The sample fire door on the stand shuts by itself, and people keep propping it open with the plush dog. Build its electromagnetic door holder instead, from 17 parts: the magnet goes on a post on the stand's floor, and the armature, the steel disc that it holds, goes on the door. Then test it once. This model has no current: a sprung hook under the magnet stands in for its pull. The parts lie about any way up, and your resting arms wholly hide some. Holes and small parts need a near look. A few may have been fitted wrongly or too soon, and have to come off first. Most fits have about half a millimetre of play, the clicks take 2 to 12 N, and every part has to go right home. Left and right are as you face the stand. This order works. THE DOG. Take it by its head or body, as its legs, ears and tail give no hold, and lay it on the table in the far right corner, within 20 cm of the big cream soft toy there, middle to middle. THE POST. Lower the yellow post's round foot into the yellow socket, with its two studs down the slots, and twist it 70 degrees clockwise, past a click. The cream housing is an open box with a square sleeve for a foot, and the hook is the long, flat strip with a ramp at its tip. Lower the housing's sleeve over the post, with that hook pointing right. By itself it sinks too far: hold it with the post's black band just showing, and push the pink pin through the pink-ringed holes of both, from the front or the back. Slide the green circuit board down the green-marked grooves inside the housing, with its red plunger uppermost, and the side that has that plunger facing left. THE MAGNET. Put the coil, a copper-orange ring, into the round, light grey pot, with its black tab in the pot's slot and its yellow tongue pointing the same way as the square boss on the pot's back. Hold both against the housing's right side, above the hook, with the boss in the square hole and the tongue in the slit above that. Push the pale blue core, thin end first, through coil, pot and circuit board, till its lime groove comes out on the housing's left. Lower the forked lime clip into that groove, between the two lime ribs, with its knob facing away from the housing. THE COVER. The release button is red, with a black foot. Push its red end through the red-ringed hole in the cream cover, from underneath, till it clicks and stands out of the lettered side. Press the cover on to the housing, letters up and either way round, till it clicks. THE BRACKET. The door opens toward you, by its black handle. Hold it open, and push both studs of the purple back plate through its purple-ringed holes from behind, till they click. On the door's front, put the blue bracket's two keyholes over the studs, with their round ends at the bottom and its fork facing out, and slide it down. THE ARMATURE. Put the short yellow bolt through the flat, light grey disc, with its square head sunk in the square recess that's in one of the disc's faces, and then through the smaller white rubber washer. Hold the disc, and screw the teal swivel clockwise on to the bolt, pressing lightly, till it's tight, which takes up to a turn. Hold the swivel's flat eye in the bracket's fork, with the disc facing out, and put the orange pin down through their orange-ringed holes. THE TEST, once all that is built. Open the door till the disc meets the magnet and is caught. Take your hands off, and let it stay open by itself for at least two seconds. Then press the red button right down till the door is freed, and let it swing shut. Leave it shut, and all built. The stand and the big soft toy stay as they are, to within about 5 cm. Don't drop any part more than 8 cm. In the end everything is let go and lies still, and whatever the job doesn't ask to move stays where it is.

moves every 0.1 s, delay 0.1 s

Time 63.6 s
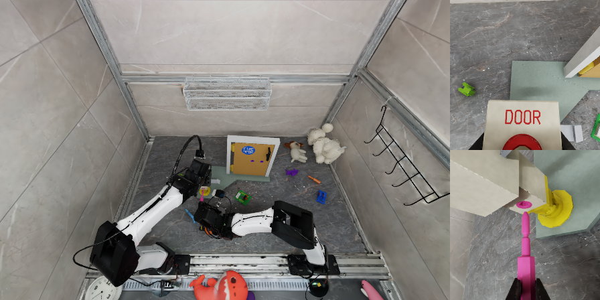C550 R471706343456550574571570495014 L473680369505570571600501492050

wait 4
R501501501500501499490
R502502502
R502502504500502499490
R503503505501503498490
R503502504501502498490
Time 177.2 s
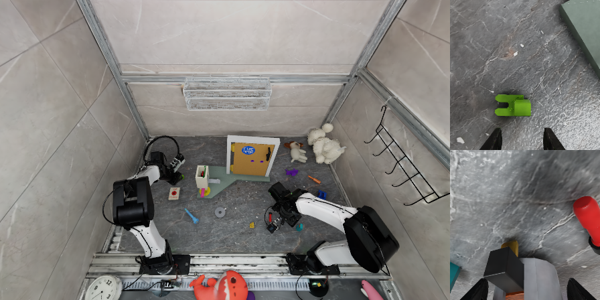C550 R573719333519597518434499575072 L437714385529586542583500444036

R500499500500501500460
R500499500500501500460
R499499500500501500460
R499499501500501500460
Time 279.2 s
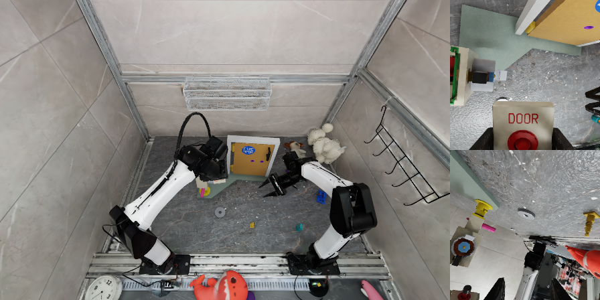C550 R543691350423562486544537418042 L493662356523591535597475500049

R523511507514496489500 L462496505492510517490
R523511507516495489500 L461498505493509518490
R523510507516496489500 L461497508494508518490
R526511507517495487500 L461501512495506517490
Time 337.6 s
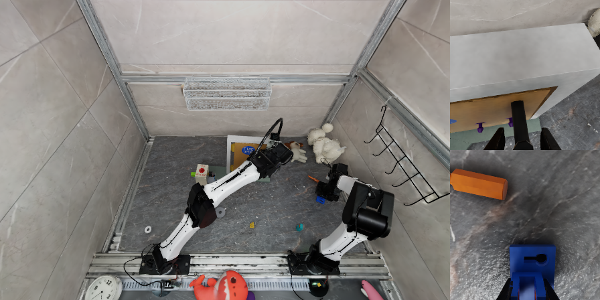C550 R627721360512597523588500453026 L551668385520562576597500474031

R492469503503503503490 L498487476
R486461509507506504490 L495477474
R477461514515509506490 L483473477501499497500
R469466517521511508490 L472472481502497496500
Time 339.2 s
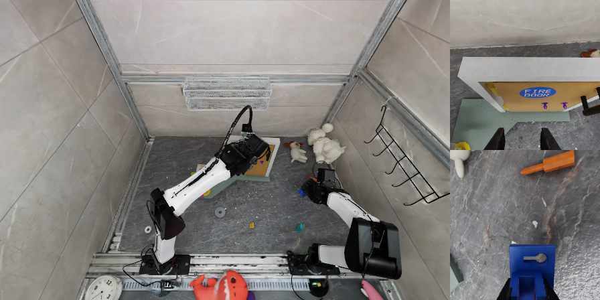C550 R603707363505583556565540435026 L519647378510561579599498489031

R468466517528515510490 L493499520498495502500
R467463518529516511490 L497512512496497504500
R469460519531517512490 L499522503494499506500
R470459519532518513490 L501521503494500505500
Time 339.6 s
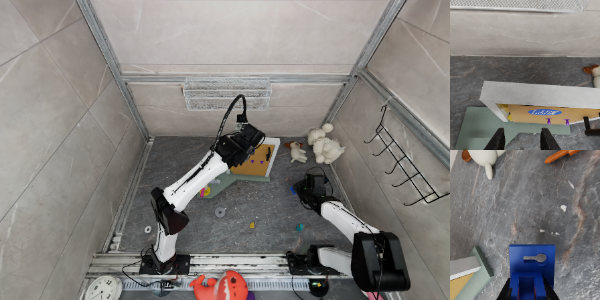C550 R591704364505572569554556437026 L516641383507558581600496494031

R470460517531519514490 L502519503495500504500
R470460517531519514490 L503517504496500504500
R470459516531519515490 L502514503497500503500
R471461514531519516490 L501508502
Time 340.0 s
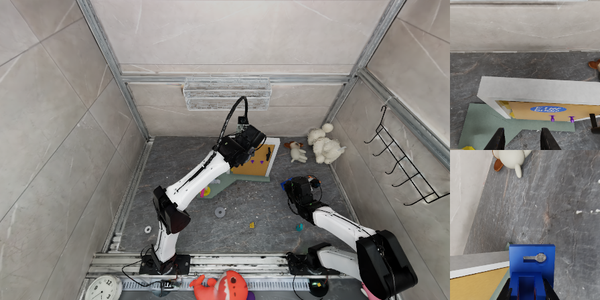C550 R579699366508556582541573446026 L516645384505561579600499494031

R471460513530519517490
R470456513531519518490
R481459511526516515490
R480458511526516515490
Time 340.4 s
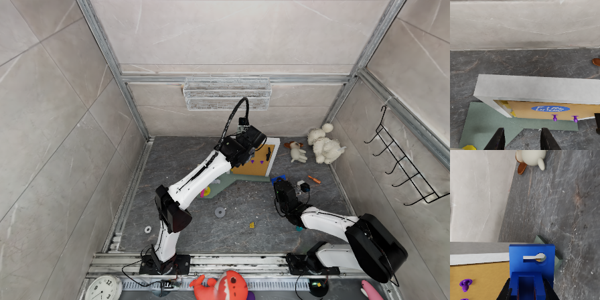C550 R567696368513540591527586458026 L516647384504562578600500495031

R475454511527516516490
R466456510528516517490
R463458507528516518490
R466460505527517517490
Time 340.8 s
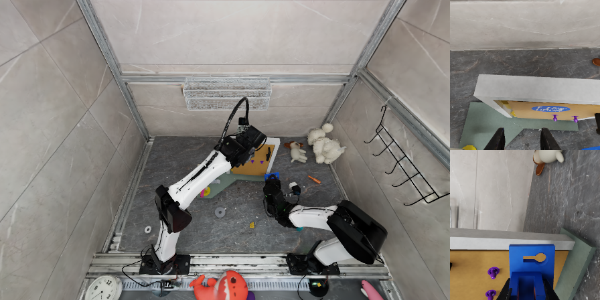C550 R558691370520524595516595472026 L516647384504562578600500495031

R467461504525516515490
R468466505522514514490
R472471506519512512490
R481476504514509510490
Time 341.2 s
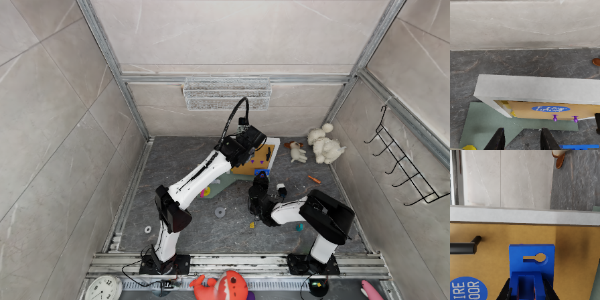C550 R545686372529508595504599491026 L516647384504562578600500495031

R490482508509505506490
R495485511506503504490
R496489515504501501490
R495493515
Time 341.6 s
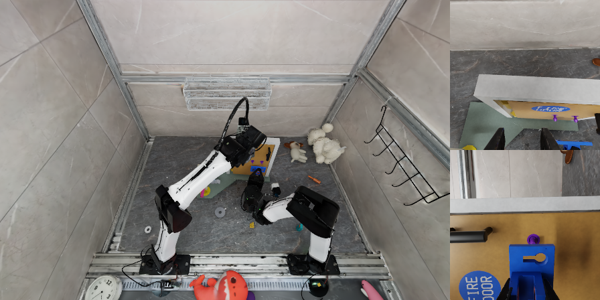C550 R541684375533502594498600499026 L516647384504562578600500495031

R496494513
R495493512
R495493511501498500490
R496494512
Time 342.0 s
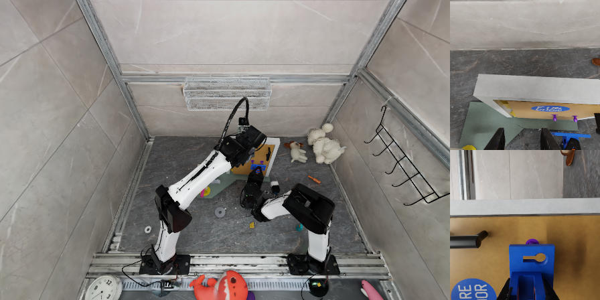C550 R542684378535501594499600499026 L516647384504562578600500494031

R497495512
R496496510
R494496508
R493494505
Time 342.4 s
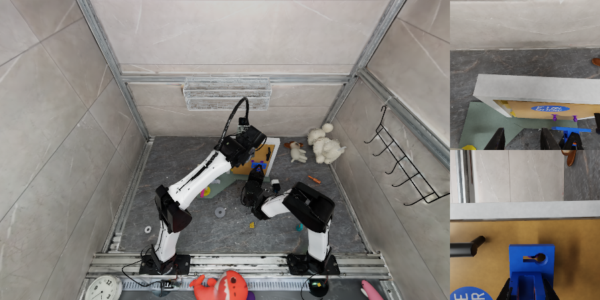C550 R543684380535501594499600499026 L516647384504562578600500494031

R493494505
R494495504
R494494504
R495495503
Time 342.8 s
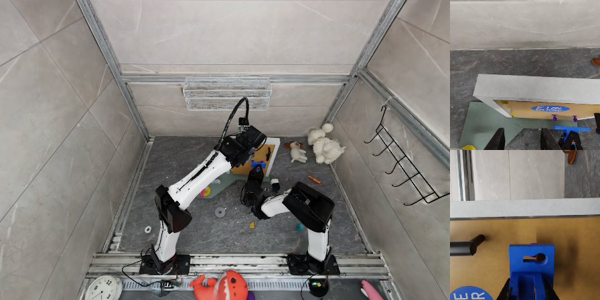C550 R543684381535501594498600500026 L516647384504562578600500494031

R497497502
hold
hold
hold
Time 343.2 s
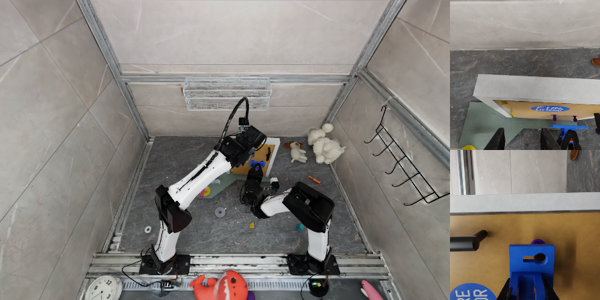C550 R542683381533501594499600500026 L516647384504562578600500494031

hold
R500500501
R501500503
R501500504
R501501504500500499490
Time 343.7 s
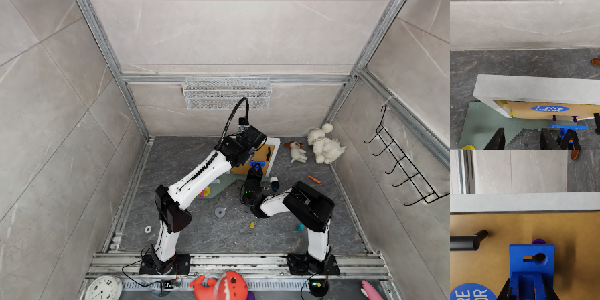C550 R542683382534500594499600500026 L516647384504562578600500494031

R500501503
hold
hold
hold
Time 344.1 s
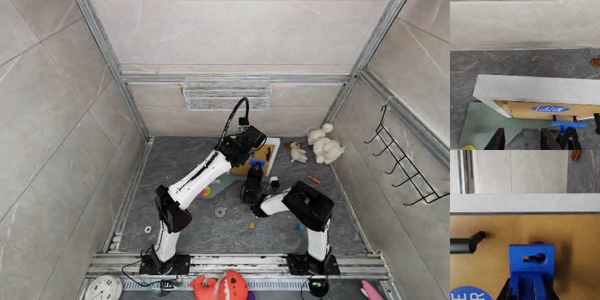C550 R542683383534501594500600499026 L516647384504562578600500494031

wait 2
R500499501
R500499502
R500499502
R501499502
R500499502
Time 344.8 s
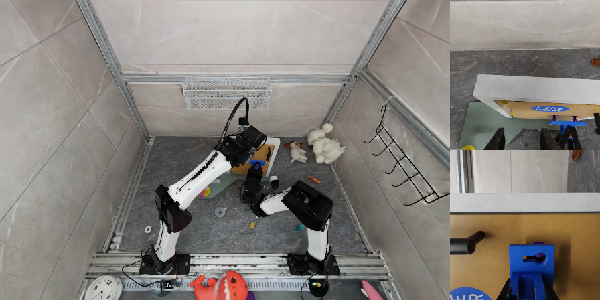C550 R542683383534501594500600499026 L516647384504562578600500494031

hold
hold
hold
hold
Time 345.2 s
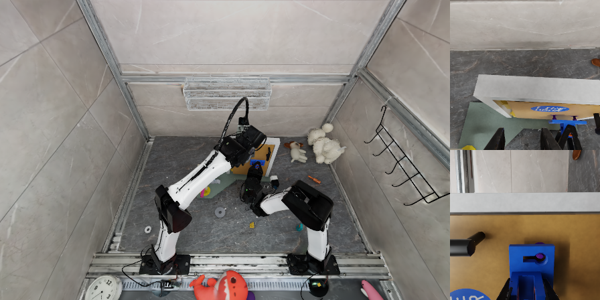C550 R542683384533500594500600500026 L516646384504562578600500494031

hold
R500500501
R501500502
R501500502
R501500503
R500500503
R499500503
R500499503
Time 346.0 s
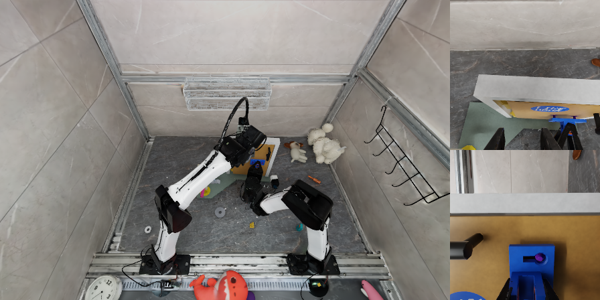C550 R542683385534500594500600500026 L516646384504562578600500494031

R500499504
R501500505
R500500506
R500500504
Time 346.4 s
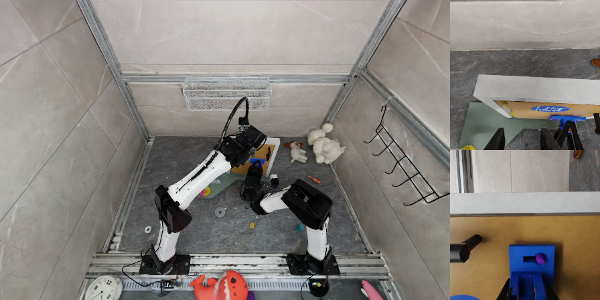C550 R542683386534500594500600500026 L516646384504562578600500494031

R500500502
hold
hold
R500501500499500500514
R500501500499500500506
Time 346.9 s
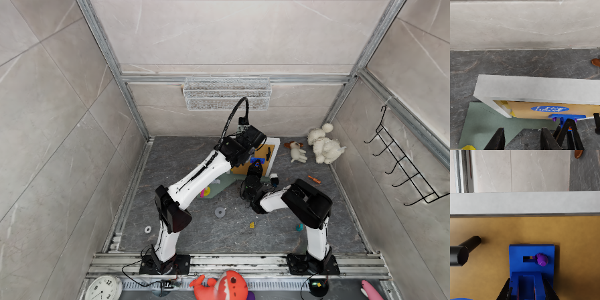C550 R542683387534500594499600500026 L516646384504562578600500494031

R500501501499500500505
hold
hold
hold
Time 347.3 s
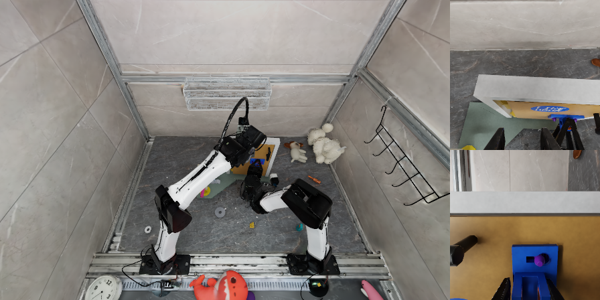C550 R542684387534501594500600499032 L516646384504562578600500494031

R500498499
R500501500
R500503500
R500506500
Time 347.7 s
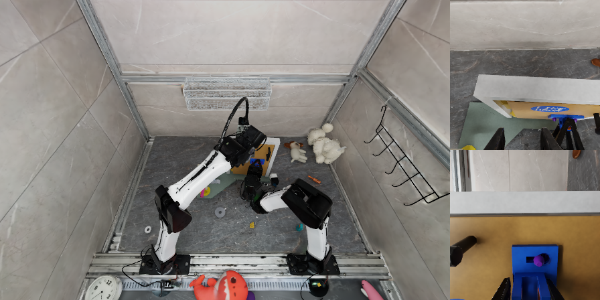C550 R542684387534501594500600499032 L516646384504562578600500494031

R500509500
R500509500
R500509499
R500508499
R501508499
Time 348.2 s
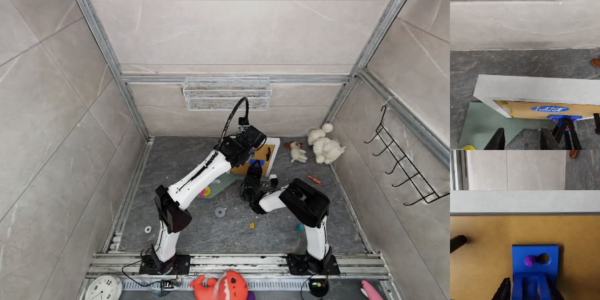C550 R542686387534501594500600499032 L516646384504562578600500494031

R501509499500501499500
R501509498499501498500
R501510498498501498500
R502508498
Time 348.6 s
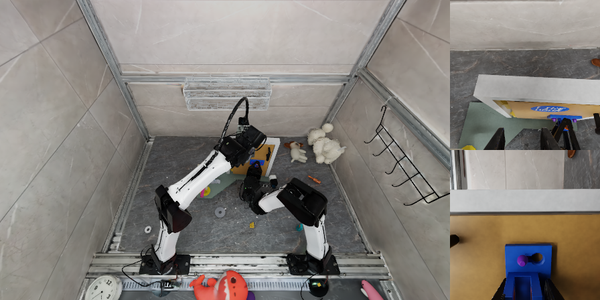C550 R542687387534501594500600499032 L516646384504562578600500494031

R501508498
R501508498
R501508498
R501508498
R501508498
R501508498
R501507498
R501507498
R502507498498500497500
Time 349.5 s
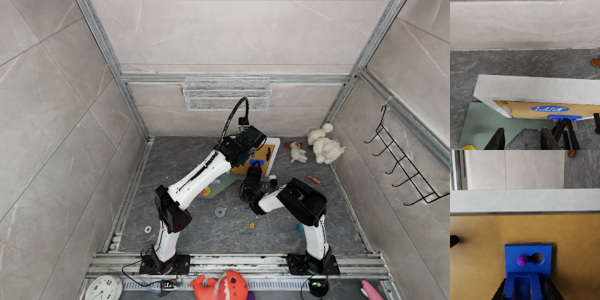C550 R542687387534501594499600499032 L516646384504562578600500494031

R502507499498500497500
R502507499498500497500
R502507498498500497500
R501507498498500497500
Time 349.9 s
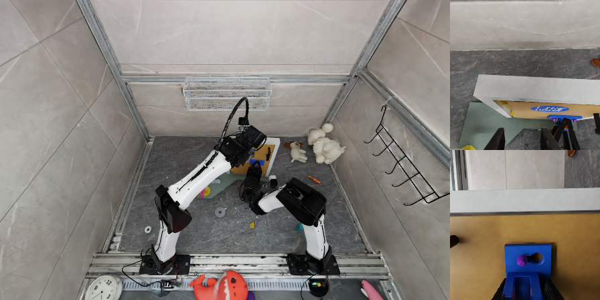C550 R542687387534501594499600500032 L516646384504562578600500494031

R501506498498500497500
R501506499497500497500
R502506499497501497500
R502506499497501497500
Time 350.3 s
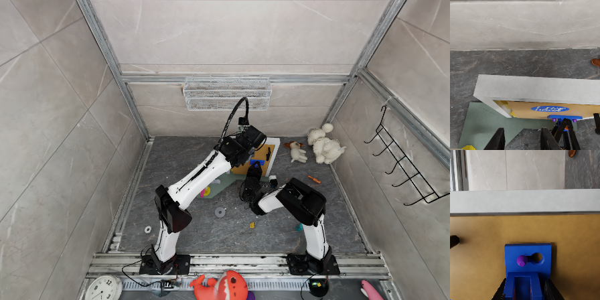C550 R542687387534500594499600500032 L516646384504562578600500494031

R501503500499500499500 L495507487495503501540
R500501500500500500500 L490513474491505502540
R500500500 L489514472490506502523
R500499500 L486514468489507502500
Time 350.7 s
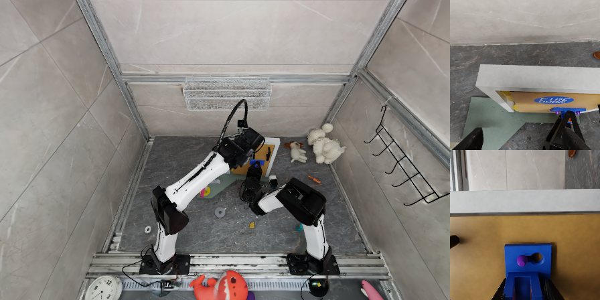C550 R542687387534500594499600500032 L514649381505565575600501492070

R500498500 L484518466487507503500
R500497500 L481526462484508505500
R500494493501501501500 L481530461483509506500
R500490486502502503500 L481533461483509506500
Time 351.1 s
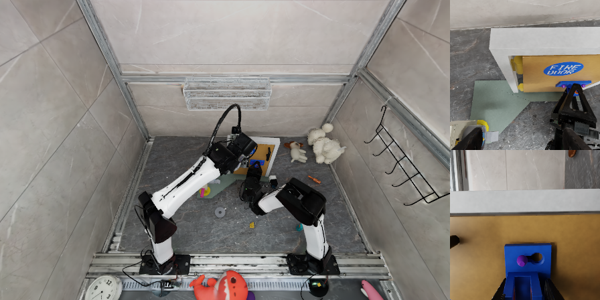C550 R542687387534500594499600500032 L508652371509573568599501487071

R501488481503504504500 L481533462483509507500
R503488474503504504500 L482534464483510507500
R506488471503504504500 L483536465482510506500
R508488471503504504500 L484536467483510506500
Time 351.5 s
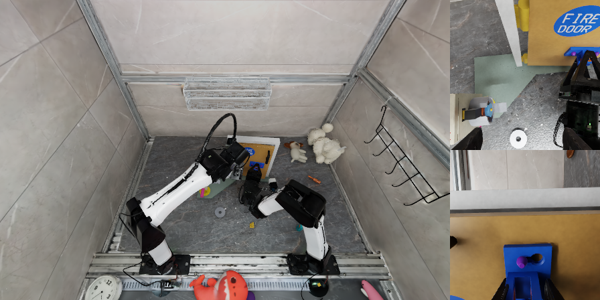C550 R540687382533500594498600501032 L503661360510582556598502479071

R516490468502505504500 L486539467482510506500
R523493465501505503500 L487540468482510506500
R527494465501506502500 L489539471483510506500
R526496468501506502500 L491542474483510506500
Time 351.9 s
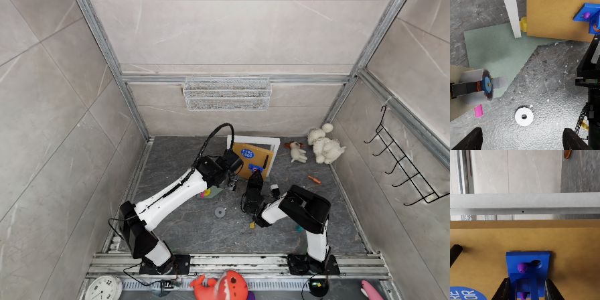C550 R542688373530500595501600499032 L498671351511590542596502471071

R520493472502504503500 L494544477483510505500
R511482478505501507500 L497542480484510504500
R504475487507500511500 L499543482485510504500
R500473495508500512500 L500545484485510504500
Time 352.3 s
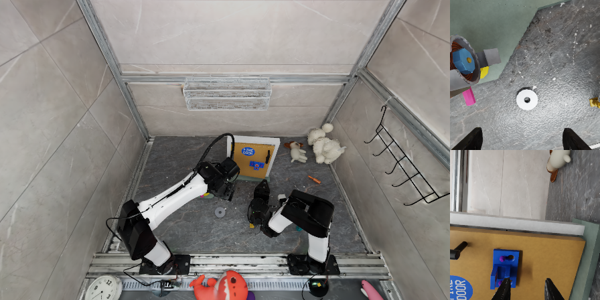C550 R550694364534503594510599493032 L495683345509596528593502463071

R497474499508500513500 L500549483484510505500
R497476500507500512500 L500553486483509506500
R497476500507500512500 L501553488484508506500
R497476500507500511500 L500549489485507505500
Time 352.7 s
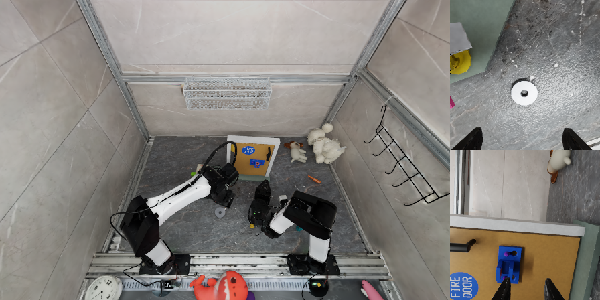C550 R550693363534503594509599494032 L495695341508598516590500456071

R496480500506500509500 L500538491488505504500
R496487500505500507500 L499532492490504504500
R497492501503500505500 L498528493492503504500
R498494502502499503500 L495529492492502505500
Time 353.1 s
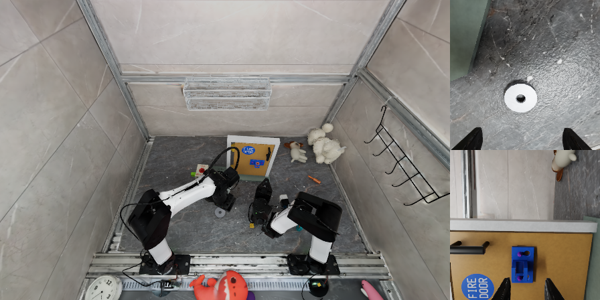C550 R550688363534501594502600498032 L496704340507599508588498452071

R499497501 L494528491492502505500
R499498501 L494525492492501505500
L494521492493501505500
L494520492493501505500
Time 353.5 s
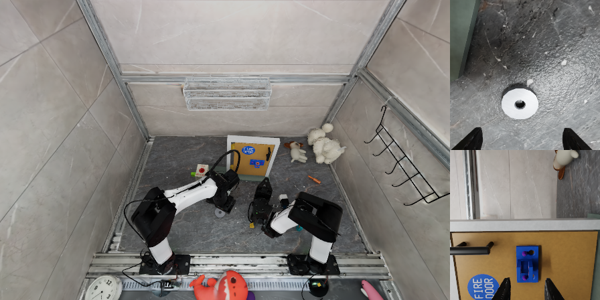C550 R550687363534501594499600500032 L496709340506600506587498452071

L492521491493501505500
L492522490492501506500
L492522490492501506500
L492519491493501506500
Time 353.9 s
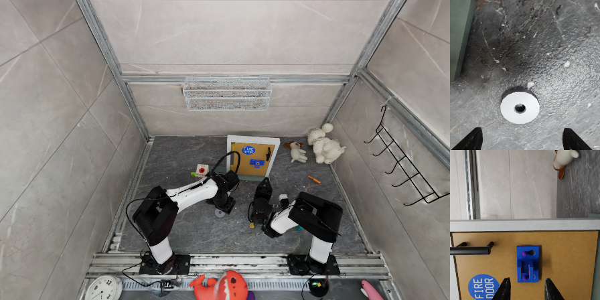C550 R550687363534501594499600500032 L496711340505600506587498451071

L492515491493501505500
L492513490493501505500
L492513491493501505500
L493513490493501505500
L493513490493501505500
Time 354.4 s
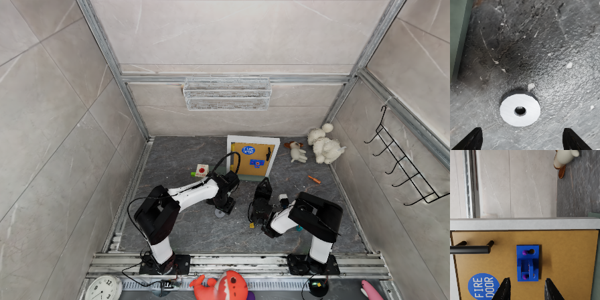C550 R549687363534501594500600500032 L496713340505600505587498451071

L493511491494500504500
L494506493496500503500
L495503495497500502500
L497501497
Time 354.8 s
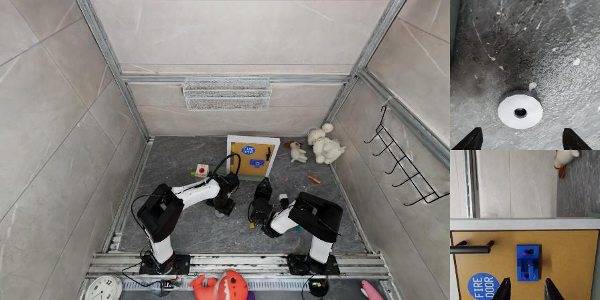C550 R549687363533501594500600500032 L495715338502600501587499451071

L498501498
hold
hold
hold
